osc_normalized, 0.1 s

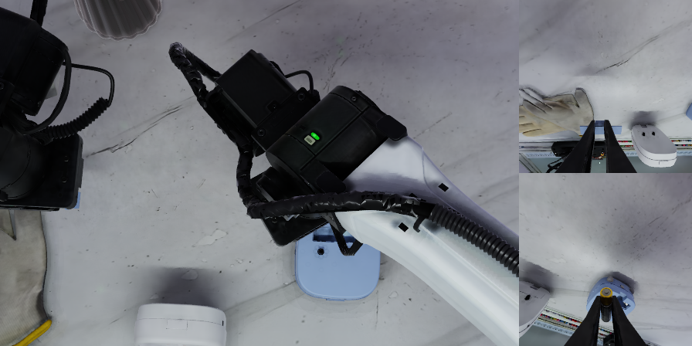R 255 -38 80, 0 1 -100, 53 -85 -1, 13. L 258 212 111, 1 0 -100, -1 -100 0, 15. Camera 154 0 753, 19 1 -98, 4 -100 0

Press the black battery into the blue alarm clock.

[-0.036, -0.044, 0.012, -0.006, 0.000, 0.277, 1.00, 0.000, 0.000, 0.000, 0.000, 0.000, 0.000, 1.00]
